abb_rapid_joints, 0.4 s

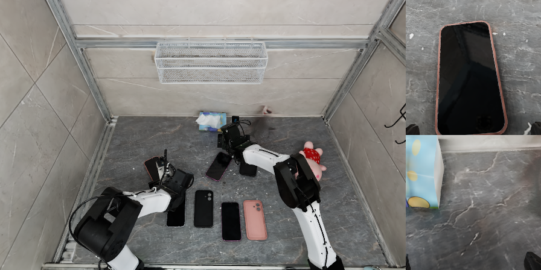R joints 31 136 100 -6 28 22, 568 -65 55, 80 -8 -59, -8 -100 2, 91. L joints -30 94 38 -2 -43 -43, 348 236 48, 68 38 -62, 46 -89 -4, 90. Camera -108 68 899, 63 1 -77, 1 -100 0
T_ROB_R: MoveAbsJ [30.6,136.2,100.1,-6.3,28.1,21.5], vmax, fine, tool0;
T_ROB_R: g_MoveTo 91.1;
T_ROB_L: MoveAbsJ [-30.3,93.7,38.4,-1.5,-42.5,-42.6], vmax, fine, tool0;
T_ROB_L: g_MoveTo 90.0;

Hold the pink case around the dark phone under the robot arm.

T_ROB_L: MoveAbsJ [-30.2,92.1,39.9,-2.8,-45.2,-44.2], vmax, fine, tool0;
T_ROB_L: g_MoveTo 91.4;
